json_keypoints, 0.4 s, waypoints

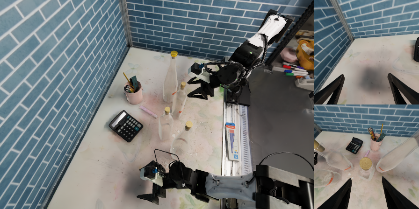R 267 -64 247, 78 9 -61, 13 -99 2, 67. L 381 329 109, 90 26 -35, 21 -96 -18, 93. Camera 307 383 795, 13 -52 -85, -97 -24 0
{"right": {"points": [172.6, -75.7, 321.0, 261.1, -21.4, 246.8, 272.4, -107.5, 248.2]}, "left": {"points": [272.7, 297.2, 150.5, 392.8, 274.2, 98.8, 368.8, 383.2, 118.9]}}

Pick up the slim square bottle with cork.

{"right": {"points": [209.0, -71.2, 306.5, 294.2, -27.2, 227.7, 303.7, -89.9, 228.6]}, "left": {"points": [261.9, 296.9, 159.7, 376.7, 288.1, 109.7, 364.0, 359.6, 122.3]}}
